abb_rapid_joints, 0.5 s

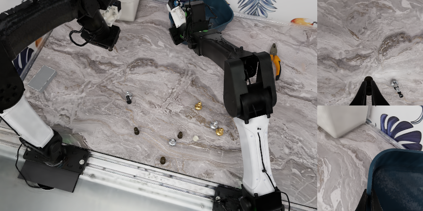R joints 30 143 111 -3 -7 -15, 569 47 64, 64 52 -57, 70 -70 14, 6. L joints -14 99 84 -61 -2 -5, 364 228 144, 24 -1 -97, -13 -99 -2, 10. Camera -49 -50 722, 39 11 -92, 25 -97 -1
T_ROB_R: MoveAbsJ [30.1,142.7,111.1,-2.6,-7.5,-15.2], vmax, fine, tool0;
T_ROB_R: g_MoveTo 6.0;
T_ROB_L: MoveAbsJ [-13.8,98.6,83.5,-60.7,-2.3,-5.3], vmax, fine, tool0;
T_ROB_L: g_MoveTo 9.7;

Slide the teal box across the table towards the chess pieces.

T_ROB_R: MoveAbsJ [38.5,129.9,91.0,3.2,3.3,-6.2], vmax, fine, tool0;
T_ROB_R: g_MoveTo 0.2;
T_ROB_L: MoveAbsJ [-7.0,96.7,83.1,-62.8,0.6,3.2], vmax, fine, tool0;
T_ROB_L: g_MoveTo 0.0;
